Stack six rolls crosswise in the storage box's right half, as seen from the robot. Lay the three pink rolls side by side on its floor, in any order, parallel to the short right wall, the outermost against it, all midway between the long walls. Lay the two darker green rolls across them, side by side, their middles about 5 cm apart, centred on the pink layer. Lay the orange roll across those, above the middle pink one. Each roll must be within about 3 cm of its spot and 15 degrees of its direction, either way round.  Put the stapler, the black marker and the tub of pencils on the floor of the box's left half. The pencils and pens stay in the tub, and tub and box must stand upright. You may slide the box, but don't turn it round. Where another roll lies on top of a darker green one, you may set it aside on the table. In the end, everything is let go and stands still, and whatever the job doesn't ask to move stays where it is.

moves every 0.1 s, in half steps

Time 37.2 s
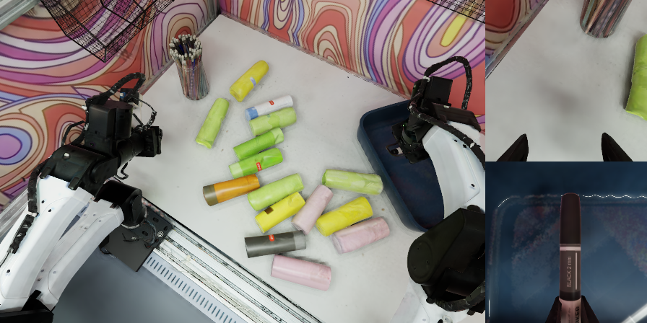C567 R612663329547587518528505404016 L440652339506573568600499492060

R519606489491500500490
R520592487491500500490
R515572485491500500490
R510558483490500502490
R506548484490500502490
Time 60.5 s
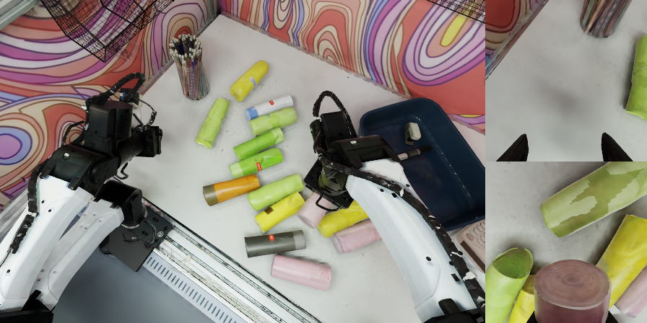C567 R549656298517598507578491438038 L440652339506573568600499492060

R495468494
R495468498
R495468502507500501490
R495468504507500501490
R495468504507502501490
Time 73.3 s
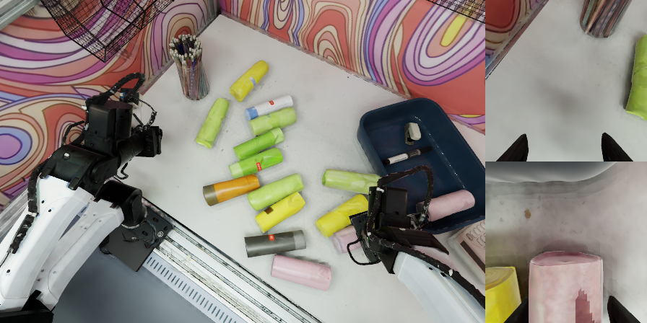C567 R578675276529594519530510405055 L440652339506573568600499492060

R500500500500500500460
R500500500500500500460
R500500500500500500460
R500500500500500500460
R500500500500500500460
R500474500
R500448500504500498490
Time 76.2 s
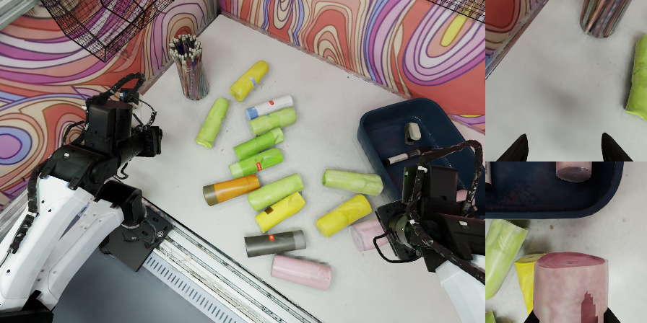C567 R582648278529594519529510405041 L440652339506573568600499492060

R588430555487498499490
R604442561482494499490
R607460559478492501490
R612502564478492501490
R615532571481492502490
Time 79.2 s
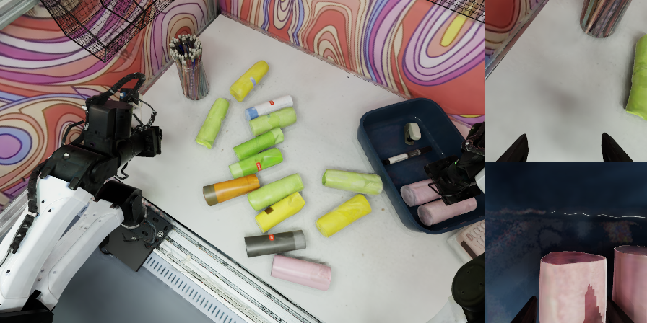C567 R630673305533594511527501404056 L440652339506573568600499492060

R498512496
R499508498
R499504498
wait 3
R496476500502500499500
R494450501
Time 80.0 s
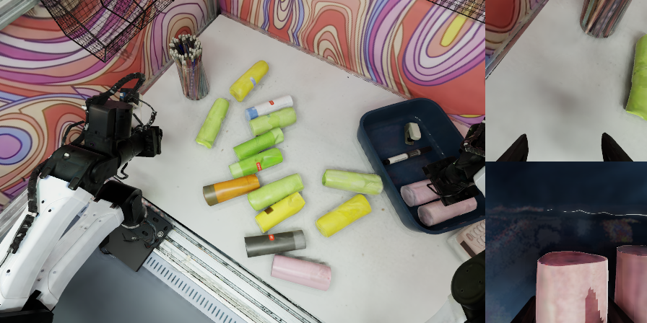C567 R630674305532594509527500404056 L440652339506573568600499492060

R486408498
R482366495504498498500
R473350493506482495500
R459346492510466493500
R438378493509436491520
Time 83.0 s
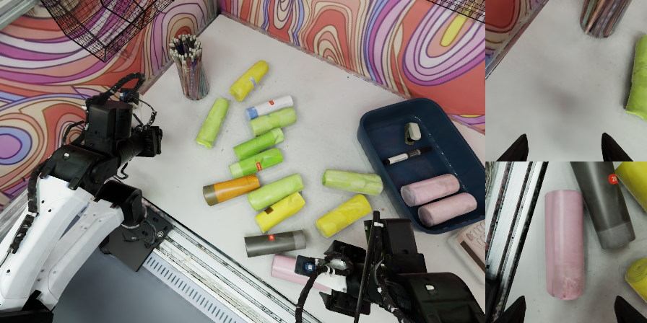C567 R541655253470595510526498596075 L440652339506573568600499492060

R482502493501496508500
R483500490500496509500
R484502489500498509500
R484502489500498509500
R487500490499498507500
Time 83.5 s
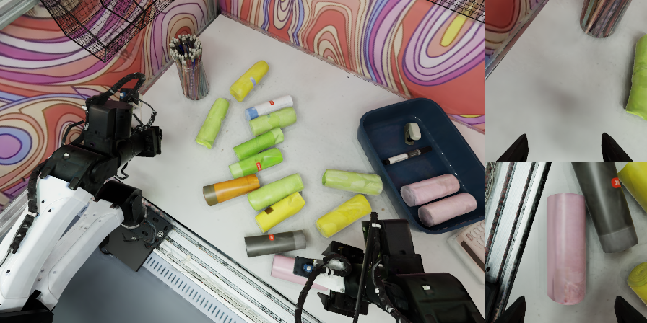C567 R540656253469594510525499597075 L440652339506573568600499492060

R489496494
R492496497
R497498497
hold
hold
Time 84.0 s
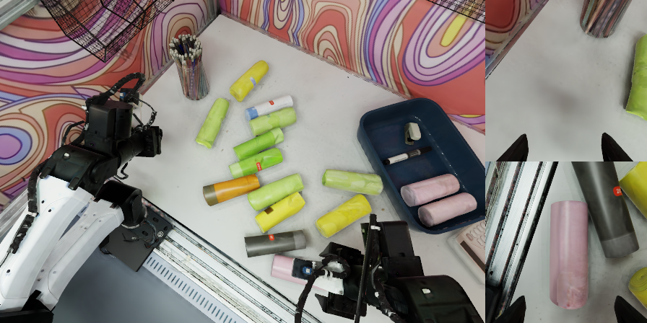C567 R539655253466594510525498597075 L440652339506573568600499492060

hold
R492514517506500499500
R484528533513498501500
R472552536513498501500
R468566536509500500500
R471564528506502499500
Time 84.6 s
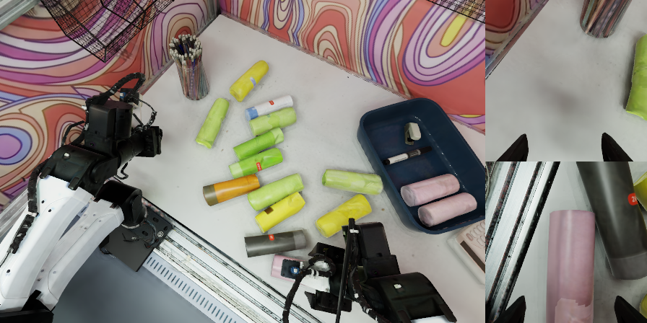C567 R534664253465593509522498598075 L440652339506573568600499492060

R479554527506504499500
R487544525506506499500
R490544522505504498500
R492536512501502497500
R495530504498500496500
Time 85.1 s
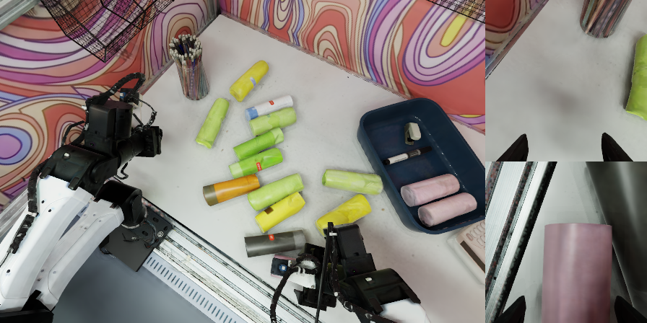C567 R531673254465593508523500597075 L440652339506573568600499492060

R500516504
R502510505
R505506506
R505506506
R504506505
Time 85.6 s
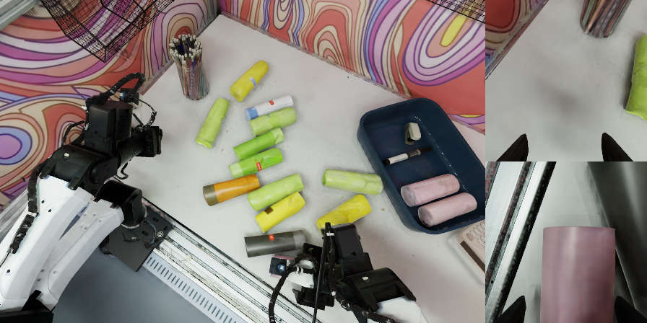C567 R531674254465593508523500597075 L440652339506573568600499492060

R504506505
R504506505
R505504502
R503502503
hold
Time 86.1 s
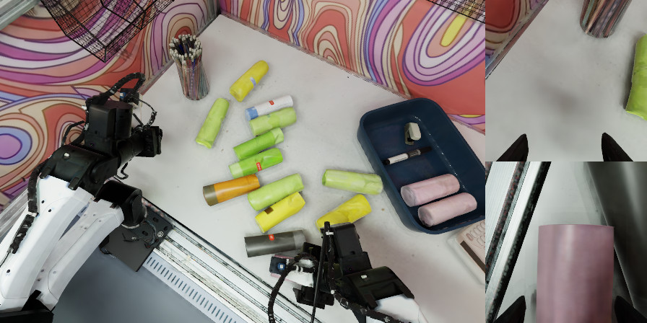C567 R531675254466594508523500597075 L440652339506573568600499492060

hold
hold
hold
R500500500500500500460
R500500500500500500460
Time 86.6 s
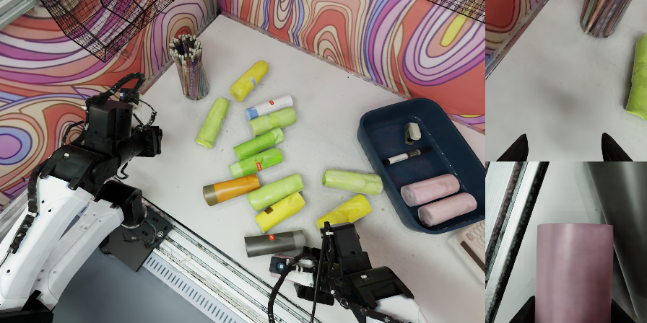C567 R531675254466594509523499597050 L440652339506573568600499492060

R500500500500500500460
R500500500500500500460
R500500500500500500460
R500500500500500500460
R500476500
R498452501503500501490
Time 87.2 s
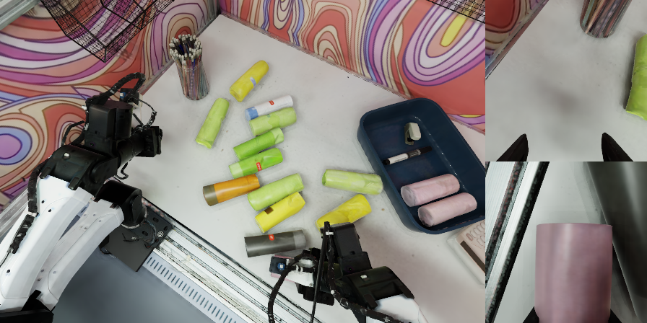C567 R531674254467594508523500597042 L440652339506573568600499492060

R500406500
R499370498503500501490
R499374498
R501398488493500499490
R505446476488500499490
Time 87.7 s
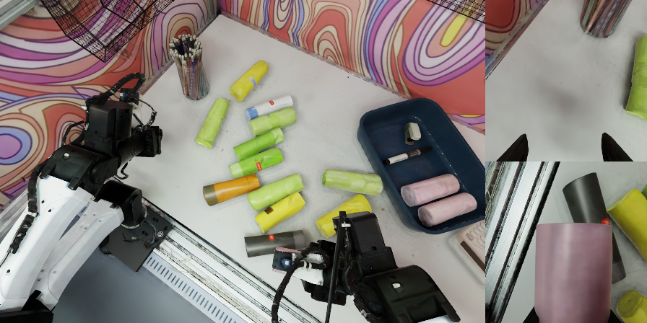C567 R531654257466593513523495597042 L440652339506573568600499492060

R505474476490500498490
R503488481493500499490
R501486493
R499486498
R499484503
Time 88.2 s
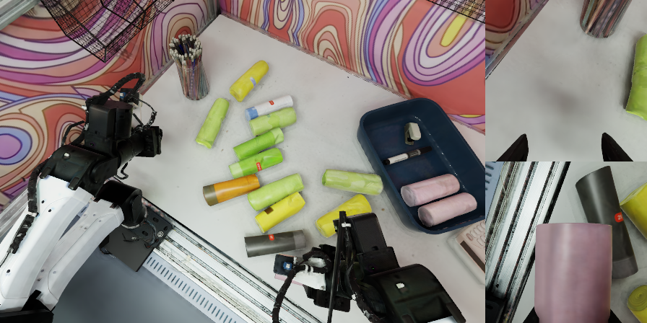C567 R531653254467594507522500597042 L440652339506573568600499492060

R498486505
R498488505
R499492503
hold
hold
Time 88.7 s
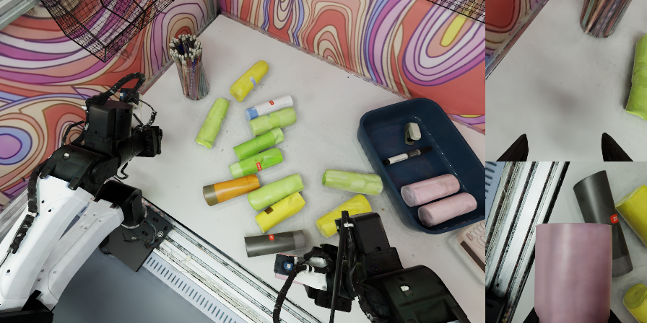C567 R531652254467594509523499597042 L440652339506573568600499492060

hold
hold
R515500524501516502490
R530498548501530502490
R561492582501556502490
R582488606501576502490
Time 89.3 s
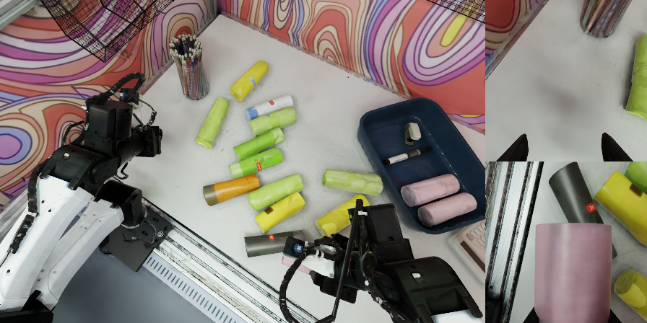C567 R537650261468594513539500592042 L440652339506573568600499492060

R598486616502590499490
R604486616502598499490
R609488607500602500490
R615492602498606501490
R621494595500604500490
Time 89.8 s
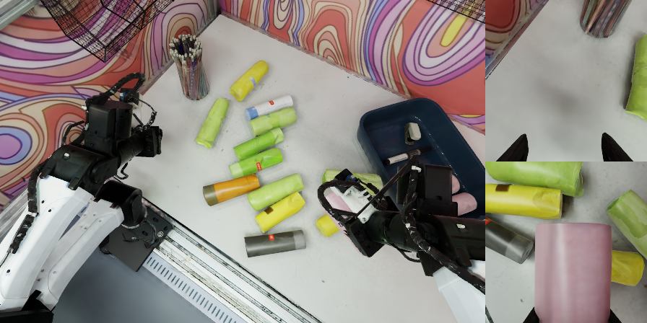C567 R557646281481594528585501552042 L440652339506573568600499492060

R623498590500602500490
R622500582499602498490
R623502579499602498490
R622504573501602497490
R623508565500602496490
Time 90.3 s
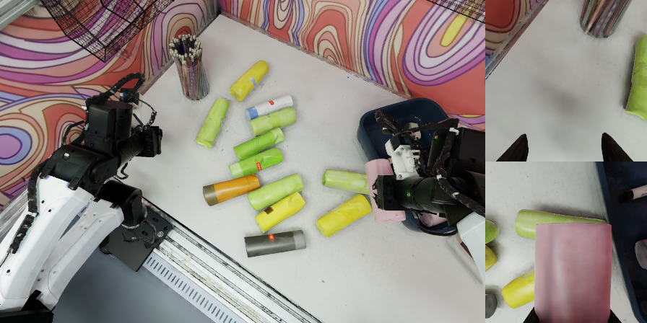C567 R578645296500595532600502493042 L440652339506573568600499492060

R622510557498602496490
R618512553498602496490
R615516543496604495490
R611520534494604496490
R608524526494604496490
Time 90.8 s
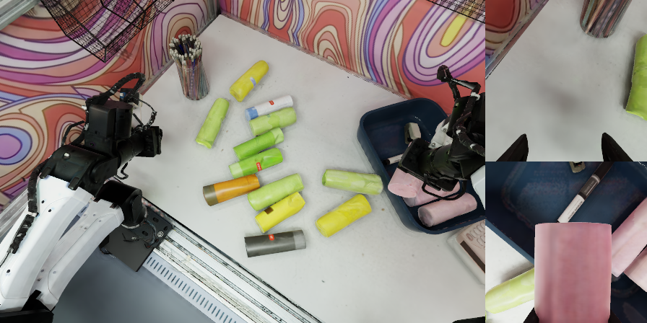C567 R597645309517595526578503438042 L440652339506573568600499492060

R606526521493604494490
R602532518493596494490
R597536520495590494490
R588552524501570493490
R580566528505554491490
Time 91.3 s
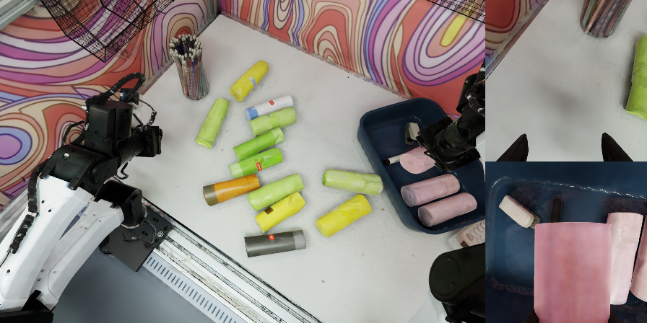C567 R613650318528595516537504407042 L440652339506573568600499492060

R562594516500532491490
R553612516500516491490
R544614505498508490490
R539614494496504491490
R536598486494504492490
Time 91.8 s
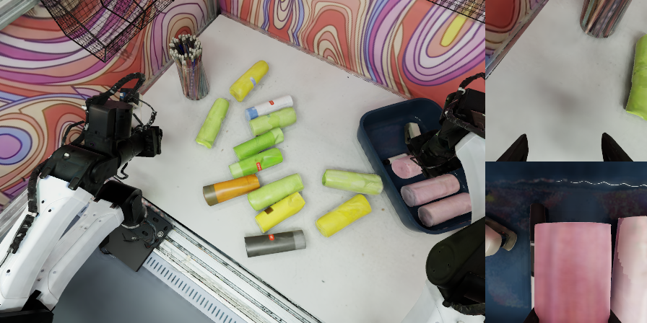C567 R617667319528595512530503405042 L440652339506573568600499492060

R536582482495504494490
R531564482495502494490
R528554479495502494490
R522544481493500494490
R519534485493500494490
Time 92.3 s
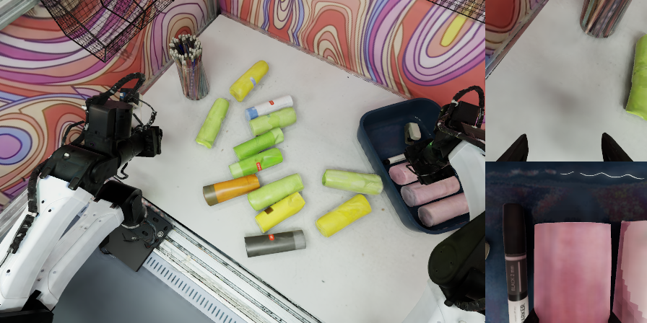C567 R619673317529595512528503404042 L440652339506573568600499492060

R516518486495502494517
R516504491497502493517
R516504491497502493516
R516504491497502493500
R516504491497502493500
